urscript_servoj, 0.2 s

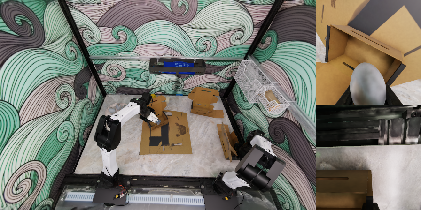R joints -41 83 48 -56 0 50, 166 -447 48, 0 1 -100, -100 1 0, 9. L joints -22 111 89 -48 11 105, 402 107 108, 25 -30 -92, -73 56 -38, 42. Camera -139 30 882, 65 4 -76, 5 -100 -1
servoj([-0.7119, 1.4419, 0.8386, -0.9823, -0.0027, 0.8721]) # right
rq_move(231) # right
servoj([-0.3804, 1.9362, 1.5593, -0.8416, 0.1843, 1.8240]) # left
rq_move(140) # left

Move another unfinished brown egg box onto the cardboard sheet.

rq_move(250) # right
servoj([-0.4097, 2.0375, 1.6932, -0.8338, 0.1517, 1.9155]) # left
rq_move(157) # left
